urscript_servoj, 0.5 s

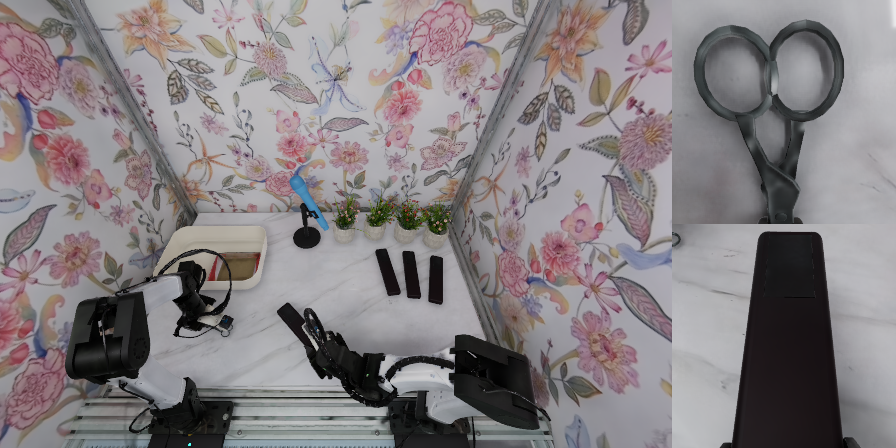R joints 72 77 23 18 23 16, 165 -4 82, 60 58 -55, 70 -71 1, 47. L joints 10 94 49 -45 -1 117, 248 351 17, -1 1 -100, -96 28 1, 10. Camera -112 -68 870, 68 0 -73, 0 -100 0
servoj([1.2514, 1.3506, 0.3968, 0.3169, 0.4001, 0.2743]) # right
rq_move(128) # right
servoj([0.1713, 1.6458, 0.8489, -0.7783, -0.0122, 2.0355]) # left
rq_move(228) # left

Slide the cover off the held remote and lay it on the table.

servoj([1.2514, 1.3506, 0.3968, 0.3301, 0.4001, 0.2743]) # right
rq_move(252) # right
servoj([0.1742, 1.6458, 0.8488, -0.7783, -0.0004, 2.0374]) # left
rq_move(255) # left
